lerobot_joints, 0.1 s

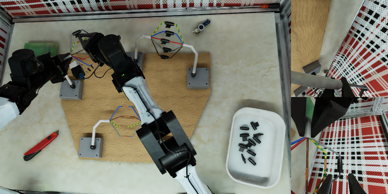R joints 30 128 95 21 -23 -89, 530 70 212, 60 78 -18, 19 8 98, 25. L joints -14 106 72 -4 11 -117, 498 149 153, 72 -36 -59, 69 29 66, 10. Camera 123 -238 942, 26 14 -95, 0 -99 -14
{"right_j1.pos": 29.8, "right_j2.pos": 127.5, "right_j3.pos": 94.9, "right_j4.pos": 21.1, "right_j5.pos": -22.9, "right_j6.pos": -89.0, "right_grip.pos": 29, "left_j1.pos": -13.8, "left_j2.pos": 105.7, "left_j3.pos": 71.9, "left_j4.pos": -3.5, "left_j5.pos": 10.5, "left_j6.pos": -117.3, "left_grip.pos": 11}

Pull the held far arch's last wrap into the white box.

{"right_j1.pos": 29.8, "right_j2.pos": 127.5, "right_j3.pos": 95.0, "right_j4.pos": 21.1, "right_j5.pos": -22.9, "right_j6.pos": -89.0, "right_grip.pos": 29, "left_j1.pos": -13.8, "left_j2.pos": 105.7, "left_j3.pos": 71.9, "left_j4.pos": -3.5, "left_j5.pos": 10.5, "left_j6.pos": -117.3, "left_grip.pos": 0}
